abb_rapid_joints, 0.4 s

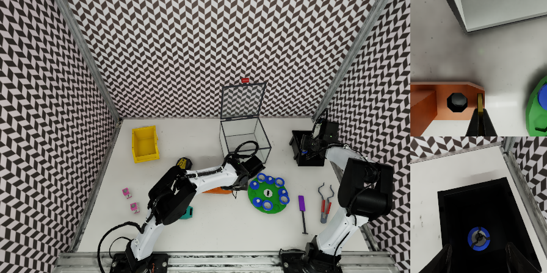R joints -14 105 68 -8 -2 0, 476 -420 109, 68 -16 -72, -23 -97 0, 59. L joints -56 122 93 -48 -18 -50, 297 -49 56, 36 -1 -93, -6 -100 -2, 4. Camera -117 62 886, 63 1 -77, 0 -100 -1
T_ROB_R: MoveAbsJ [-14.4,105.4,68.3,-7.7,-1.8,0.0], vmax, fine, tool0;
T_ROB_R: g_MoveTo 59.3;
T_ROB_L: MoveAbsJ [-56.4,122.3,93.3,-47.6,-17.7,-50.5], vmax, fine, tool0;
T_ROB_L: g_MoveTo 4.1;

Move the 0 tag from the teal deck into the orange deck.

T_ROB_R: g_MoveTo 59.6;
T_ROB_L: MoveAbsJ [-56.3,122.6,92.9,-46.9,-17.4,-50.6], vmax, fine, tool0;
T_ROB_L: g_MoveTo 0.0;
